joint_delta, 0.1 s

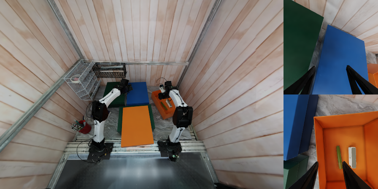R joints 2 105 94 -54 -8 -13, 440 -274 156, 40 15 -90, 27 -96 -4, 60. L joints -23 124 113 -35 -9 -42, 550 96 171, 69 -12 -71, 22 -90 37, 73. Camera -118 -50 874, 64 -1 -77, -1 -100 0

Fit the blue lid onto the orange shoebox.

R530519540532493602514 L505513502499502499501
